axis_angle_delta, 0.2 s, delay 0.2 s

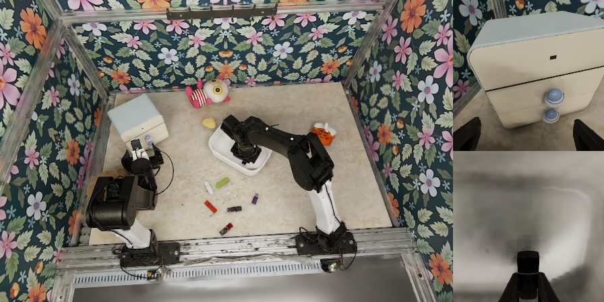R 343 -57 33, 10 -7 -99, -56 -83 0, 17. L 371 351 101, 93 29 -23, 28 -96 -8, 92. Camera -151 41 994, 49 -2 -87, -6 -100 -1

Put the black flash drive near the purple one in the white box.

right position: 0.1 -0.2 -0.8; rotation: -0.89 -0.27 -0.37 1.7; gripper: 0.0
left position: 0.0 0.0 0.0
